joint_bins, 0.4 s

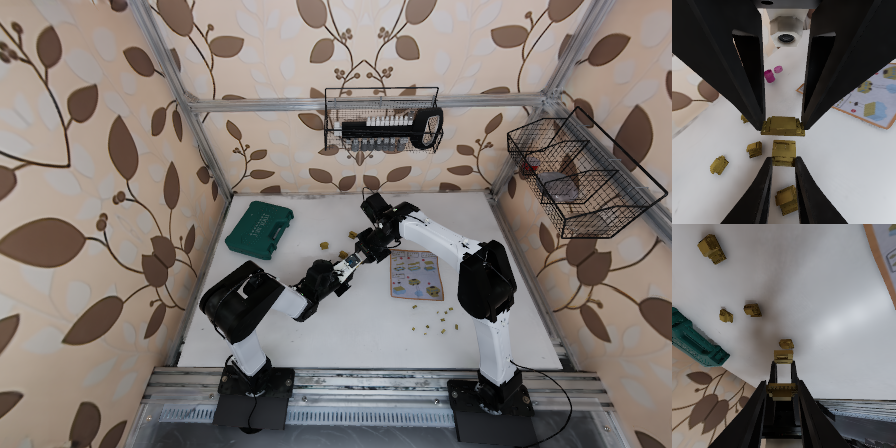R joints 37 121 105 -56 -18 85, 348 30 122, 2 42 -91, -70 -64 -32, 32. L joints -36 99 26 45 0 22, 332 65 79, 73 -53 -43, -68 -66 -32, 24. Camera -135 51 881, 63 7 -78, 7 -100 -4

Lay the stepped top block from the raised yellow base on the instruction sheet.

122 120 110 127 130 131 0 127 128 127 129 126 128 1
